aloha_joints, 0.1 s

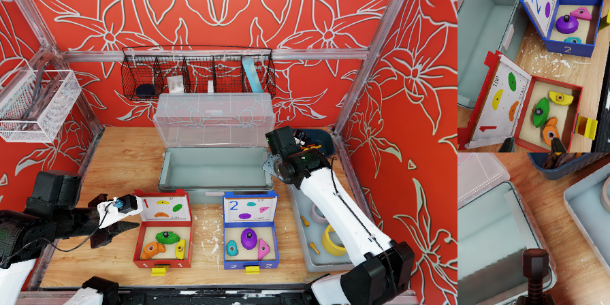R joints 24 81 81 -56 16 47, 344 -210 242, 61 -5 -79, -41 -88 -26, 9. L joints -14 49 77 -81 29 54, 142 185 302, 39 -59 -71, -92 -29 -26, 29. Camera -132 -56 877, 64 1 -76, 0 -100 -1
[-0.250, 0.855, 1.346, -1.419, 0.498, 0.944, 0.30, 0.415, 1.406, 1.418, -0.985, 0.280, 0.829, 0.10]

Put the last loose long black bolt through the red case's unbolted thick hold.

[-0.403, 0.840, 1.317, -1.269, 0.448, 0.849, 0.30, 0.459, 1.316, 1.348, -0.833, 0.213, 0.703, 0.00]
